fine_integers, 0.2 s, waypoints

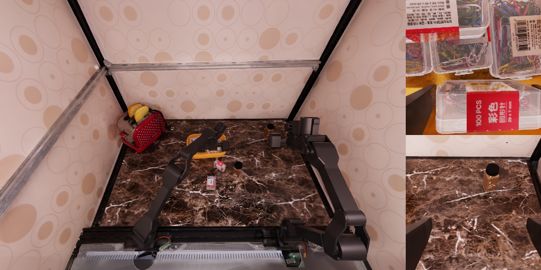R 350 -312 284, 76 -2 -65, -1 -100 1, 86. L 464 -9 27, 31 -9 -95, -1 -100 9, 83. Camera -124 55 876, 64 0 -77, -1 -100 -1
34975,-31208,28447,28402,-92,12996,8578,46433,-911,2740,30101,-1,4735,8262

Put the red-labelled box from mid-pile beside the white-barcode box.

34967,-31207,28459,28396,-106,13019,8578,46482,-919,2623,30152,-18,4721,5298
